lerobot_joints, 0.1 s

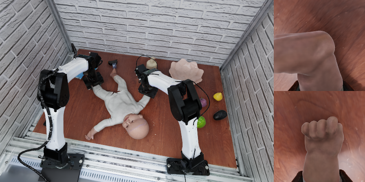R joints 30 122 92 -49 12 55, 403 -116 41, 24 -11 -96, -44 -90 -1, 41. L joints -11 126 101 -61 -2 -46, 432 219 53, 7 1 -100, 57 -82 3, 49. Camera -118 -47 846, 56 1 -83, 4 -100 2
{"right_j1.pos": 30.1, "right_j2.pos": 122.5, "right_j3.pos": 91.7, "right_j4.pos": -49.2, "right_j5.pos": 12.5, "right_j6.pos": 54.7, "right_grip.pos": 46, "left_j1.pos": -11.1, "left_j2.pos": 126.3, "left_j3.pos": 101.1, "left_j4.pos": -61.0, "left_j5.pos": -1.8, "left_j6.pos": -46.3, "left_grip.pos": 54}

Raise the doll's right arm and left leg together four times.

{"right_j1.pos": 27.6, "right_j2.pos": 125.7, "right_j3.pos": 96.1, "right_j4.pos": -50.6, "right_j5.pos": 10.1, "right_j6.pos": 53.1, "right_grip.pos": 39, "left_j1.pos": -10.8, "left_j2.pos": 127.8, "left_j3.pos": 100.2, "left_j4.pos": -59.1, "left_j5.pos": 1.1, "left_j6.pos": -45.3, "left_grip.pos": 48}
